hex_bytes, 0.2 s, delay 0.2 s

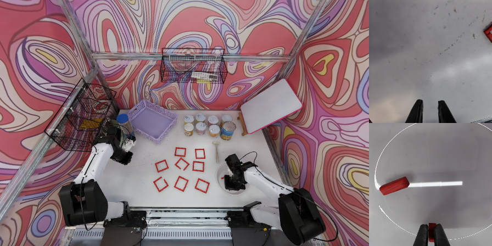R 258 879 252, -6 100 -1, 99 5 -9, 6. L -308 774 362, 6 99 15, 93 0 -36, 19. Camera 896, 0 78 63, 100 -1 0

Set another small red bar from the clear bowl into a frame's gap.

8057C97067FB7F876DFFF800800800800800800CBA
